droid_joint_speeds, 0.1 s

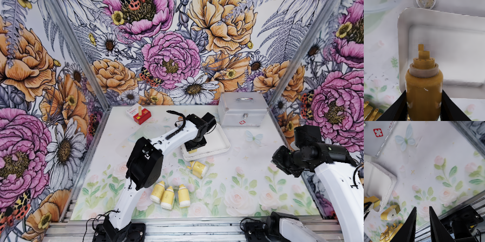R joints -11 62 61 -69 -4 35, 220 -335 192, 35 0 -94, -66 -71 -25, 25. L joints -44 131 116 -67 -10 -62, 365 -3 90, 23 4 -97, 33 -94 4, 48. Camera -62 58 798, 65 -1 -76, -1 -100 0

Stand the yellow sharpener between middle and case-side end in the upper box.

[0.00, 0.00, 0.00, 0.00, 0.00, 0.00, 0.73, 0.01, 0.00, 0.00, -0.01, 0.02, 0.05, 0.68]
